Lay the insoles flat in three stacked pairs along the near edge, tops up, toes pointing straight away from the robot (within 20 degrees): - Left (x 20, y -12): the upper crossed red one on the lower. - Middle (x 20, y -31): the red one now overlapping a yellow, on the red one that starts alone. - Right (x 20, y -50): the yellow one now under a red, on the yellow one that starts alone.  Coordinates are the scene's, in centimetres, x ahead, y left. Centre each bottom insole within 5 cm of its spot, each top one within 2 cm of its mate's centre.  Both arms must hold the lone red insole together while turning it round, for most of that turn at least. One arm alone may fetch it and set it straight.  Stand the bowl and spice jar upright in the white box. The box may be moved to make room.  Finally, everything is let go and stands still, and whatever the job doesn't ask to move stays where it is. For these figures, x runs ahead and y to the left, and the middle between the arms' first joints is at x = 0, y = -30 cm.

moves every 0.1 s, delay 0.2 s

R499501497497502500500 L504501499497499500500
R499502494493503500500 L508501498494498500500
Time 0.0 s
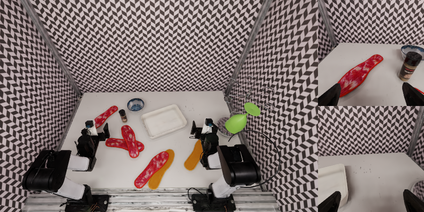C551 R560691379501512599600502499094 L410693377495516599600498505094

R498503486485508501500 L517502495486496500500
R498505480478512502500 L524501494479494500500
R498512472468518504500 L530505491470490500500
R502523467460522504500 L531517486461486500500
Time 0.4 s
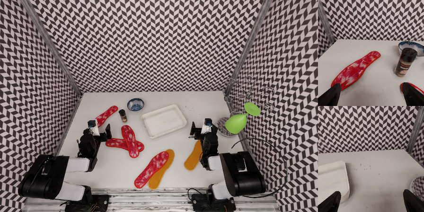C551 R558690377502518598600502497094 L415692376496522597600498504094

R505535459452525506500 L529530478453483501500
R509542451448527506500 L525536471450481502500
R510541445448528508495 L522538466449481502500
R509536441450528510495 L521536462449481502500
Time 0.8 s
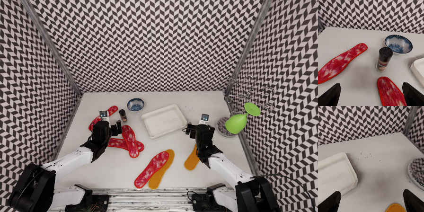C551 R553688372512546588598507483094 L431688377494548588599495509094

R508533438452527512500 L522530460450481500500
R506528437453526515500 L524524459452481499500
R501522441458523517500 L523519459456483497500
R498517446463521517500 L521516458459485497500
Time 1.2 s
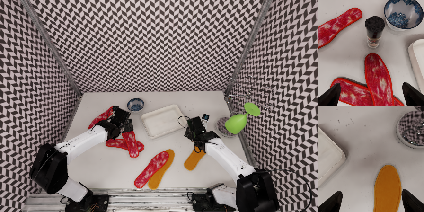C551 R553696360521581555591504458089 L445695374487581557597498524094

R497512455471517514500 L513512461466488498500
R496508465478513511500 L508509466473491499500
R497503476486508507500 L501505471481494501500
R499500485491505504500 L498503477487496502500
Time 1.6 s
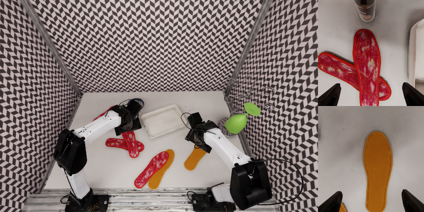C551 R552700348514596522581501441089 L454698370489596527593501536094

R500498491495503502500 L497501483491498503500
R501498494496502501500 L497501487494499503500
R501497496497502500500 L497500490495499503500
R502497496497502500500 L497501491495499503500
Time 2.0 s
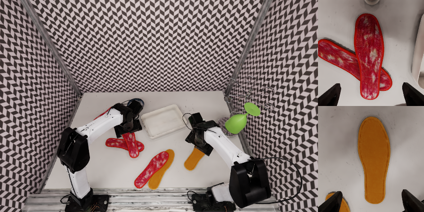C551 R551701345510598515578501438089 L455699366489598517592504539094

R502498497 L498501493496500503500
R502500497 L498501495497500502500
R501501498 L498500497
hold
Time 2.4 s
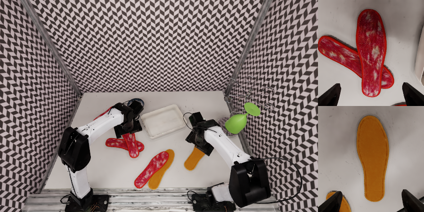C551 R551701344510599513577500436089 L454699364487598514592506539094

hold
hold
hold
hold
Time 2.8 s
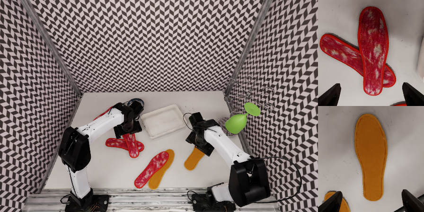C551 R552701343510599511577499436089 L454699363486598512592508539094

R499507497501499500500 L503503492501500499500
R498515493501498500500 L506505484502500497500
R498533489500497500500 L511515466503500495492
R498546487501497500500 L515518454504500492492
R497546494502497500500 L516524463506499491494
R495540502504497501500 L515530479507498491500
R495529509505498501500 L511531496507497493500
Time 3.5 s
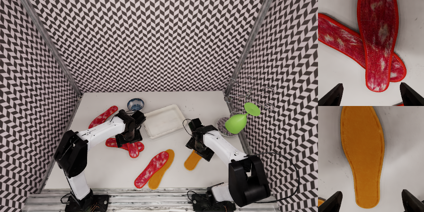C551 R552711338512599507577496437089 L456706351487599510593509537086

R496522507505498501500 L508528503506498494500
R496516505504498501500 L508519507505499495500
R497515502503498501500 L506516505504499496500
R498514500 L503516502
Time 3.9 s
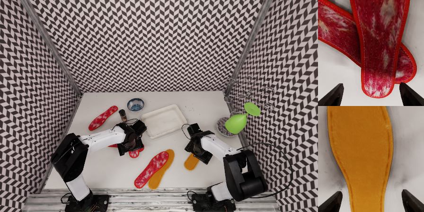C551 R552719339511599510578498437089 L458715347491599514592503539085

R498513498 L501515499
R499509497 L500513499
R499507497 L500511499
R499507495499498499490 L499508498
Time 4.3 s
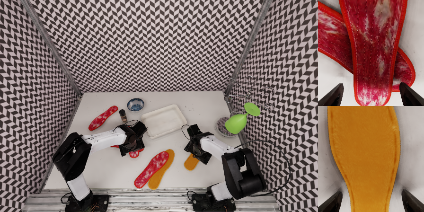C551 R552722340510599512578500437089 L459718348493598516592500539085

R500507495499498499490 L499506497
R500507494499498499487 L498505496499500500492
R500507494499499499492 L498505496499500500492
R500507494498499499488 L498505496499500500488
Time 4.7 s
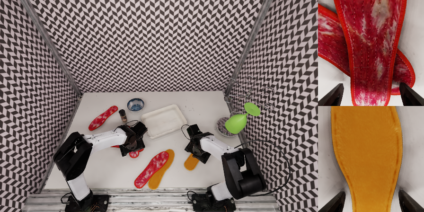C551 R551722341510599513578500437078 L460719349494598517592499539083

R500507494498499500492 L498504497499500500492
R500507493498499500488 L499503498500500500488
R500507493498499500492 L500501500500500500492
R500507493498499500478 L500500500500500500488
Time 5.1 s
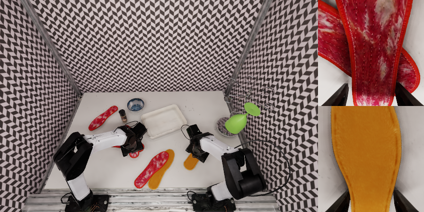C551 R551722341511598514578500438064 L459720348494599516592500539069

R500507493498499500479 L499500500500500500492
R500507493498499500479 L499500500500500500480
R500507493 L499500500500500500482
R500507493 L499495500500500501483
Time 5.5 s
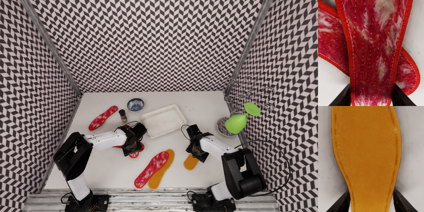C551 R551722341511598514578500438063 L459721348494599516592499539058

R500507493 L499489500500500501484
R500507493 L499475500500500501484
R500507493 L499460500
R500507493 L500443501
R500507493 L500431501
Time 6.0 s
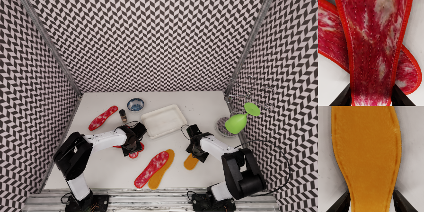C551 R551722341511598514578500438063 L459719347493599514592501539057

R500507493 L489433493
R500507493 L478440485
R500507493 L458456471499501501490
R500507493 L445466464
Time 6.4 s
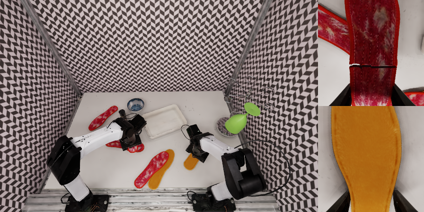C551 R551722341511598514578500438063 L459703348495598517592498539057

R500507493 L438478462499502501490
R500507493 L439486461499503502490
R500507493 L455491471499504502490
R500507493 L468494479499505501490
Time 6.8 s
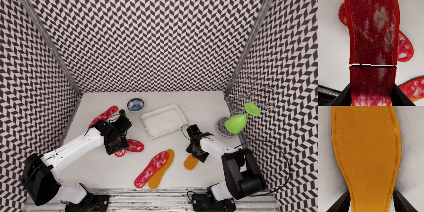C551 R551722341511598514578500438063 L444693337495598517591498541057

R500507493 L483495489499504501490
R500507493 L491497494499503500490
R500507493 L497497497
R500507493 L497497499
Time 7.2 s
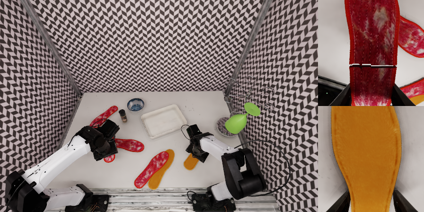C551 R551722341511598514578500438063 L434692331494599516592500539057

R500507493 L497496499
R500507493 L497496499
R500507493 L498496499
R500507493 L499497499
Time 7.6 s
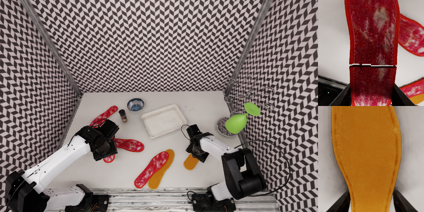C551 R551722341511598514578500438063 L434692331494599515593500538057

R500507493 L499498500
R500507493
R500507493
R500507493
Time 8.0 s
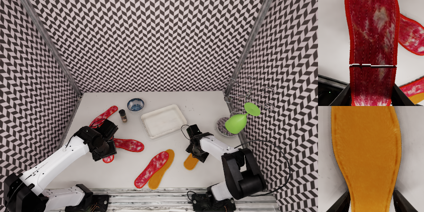C551 R551722341511598514578500438063 L433691330494599516593499537057

R500507493
R500502493 L495501496
R500497493 L489503492
R498487491498497500490 L473507482501501500490
R496477490498494500490 L461511474
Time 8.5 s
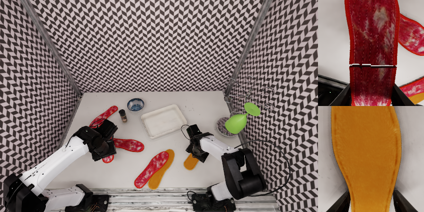C551 R551722341511598514578500438063 L433691330494599516593499538057

R489471485499486500490 L455519469
R484468485500478501490 L456525469499504501490
R477477478500468501490 L468537476498506501490
R474486473499462500490 L480545485498508501490
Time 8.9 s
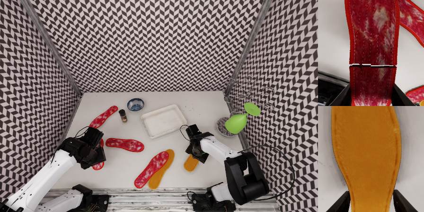C551 R549718338510599513582500443063 L419695322494598518591498541057

R474495471499461499490 L493549496500508500490
R478502470499463499490 L500548506502506499490
R485509477499471499490 L503539513505504499490
R489511484500477500490 L504531516506503499490
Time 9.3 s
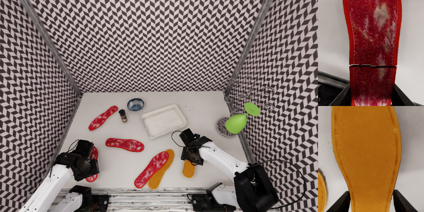C551 R540714331504599516597500476063 L411710312493599512592502539057

R493514492501486500490 L503519516507502499490
R494514499502492501490 L503512515506501499490
R495511504503495502490 L503506513505501499524
R496508505503497502490 L502504509503500499524
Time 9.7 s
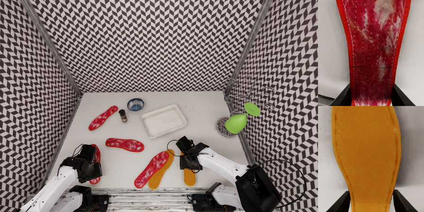C551 R538719324502599513600498497063 L412720313494599513593501536057

R496504504502497502519 L502503506502500499518
R496501503502498502519 L501503503
R497500502501498501516 L501498502
R498500501 L501493502
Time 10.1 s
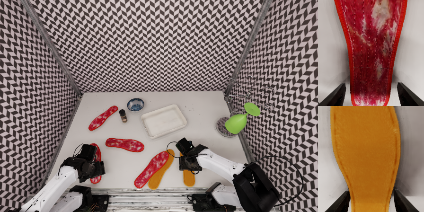C551 R538721325501599514600499499073 L412721316494598517593500536079

R499495501 L502483504500503500500
R499490501 L504474507501506500500
R493479500501501500500 L508469514501514499500
R487469500501504501500 L511470517500521499500
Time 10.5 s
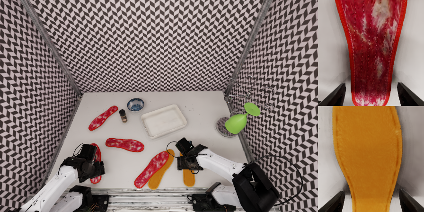C551 R537721325501599515600499499081 L412719316494599516594500535079

R469461500502511500500 L516477521499531500500
R459460497502519499500 L519484525499539500500
R445466493500529496500 L522488528499545500500
R440473491499538494500 L523487532501547499500
